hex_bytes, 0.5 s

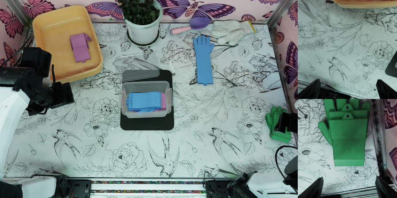R 507 783 189, -2 100 0, 95 1 -32, 85. L -299 690 265, -5 99 15, 94 0 34, 91. Camera 864, 1 93 38, 100 -1 0

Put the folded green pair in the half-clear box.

7E87E8A0F80D7ED7FF0F4800800800800800800000
